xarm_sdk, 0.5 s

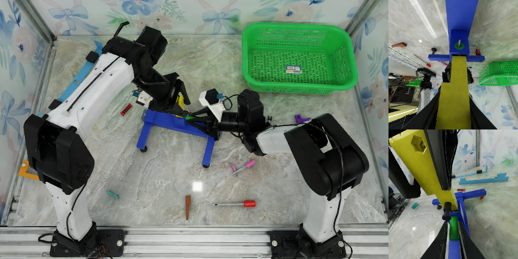R 347 15 104, 18 96 -22, 94 -23 -26, 20. L 346 37 182, -16 -60 -78, 97 -26 1, 37. Camera -2 0 844, 39 1 -92, 0 -100 -1
right.set_servo_cartesian([347.1, 14.7, 104.1, -129.8, -70.4, 27.5])
right.set_gripper_position(181)
left.set_servo_cartesian([345.6, 37.0, 181.7, 179.6, 38.5, 74.8])
left.set_gripper_position(338)

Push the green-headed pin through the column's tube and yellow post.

right.set_servo_cartesian([346.8, 13.8, 103.1, -130.6, -70.2, 27.9])
right.set_gripper_position(245)
left.set_servo_cartesian([345.6, 36.9, 181.8, 179.4, 38.1, 74.7])
left.set_gripper_position(425)
